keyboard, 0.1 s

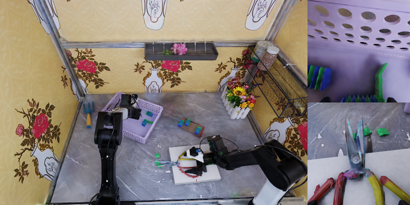R 167 869 365, -87 50 3, 4 0 100, 84. L -129 886 709, 20 78 60, 95 -1 -31, 60. Camera 910, 0 74 67, 100 0 0

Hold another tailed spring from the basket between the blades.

R> w1 L> x5
